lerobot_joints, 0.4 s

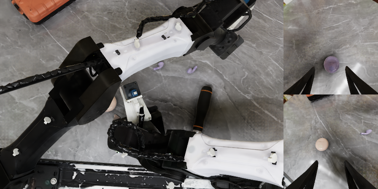R joints 76 96 45 -4 28 44, 164 43 57, 58 38 -72, 43 -89 -13, 62. L joints -53 144 123 -31 -3 -4, 396 -188 53, 41 -45 -79, -74 -67 -1, 75. Camera -6 5 803, 29 2 -96, 6 -100 0
{"right_j1.pos": 75.5, "right_j2.pos": 95.7, "right_j3.pos": 44.9, "right_j4.pos": -3.9, "right_j5.pos": 28.1, "right_j6.pos": 43.9, "right_grip.pos": 65, "left_j1.pos": -52.5, "left_j2.pos": 144.4, "left_j3.pos": 122.8, "left_j4.pos": -31.1, "left_j5.pos": -2.6, "left_j6.pos": -3.6, "left_grip.pos": 78}

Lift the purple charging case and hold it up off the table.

{"right_j1.pos": 75.6, "right_j2.pos": 95.4, "right_j3.pos": 44.9, "right_j4.pos": -3.5, "right_j5.pos": 28.3, "right_j6.pos": 43.2, "right_grip.pos": 65, "left_j1.pos": -52.7, "left_j2.pos": 145.0, "left_j3.pos": 123.5, "left_j4.pos": -31.8, "left_j5.pos": -2.9, "left_j6.pos": -4.2, "left_grip.pos": 80}
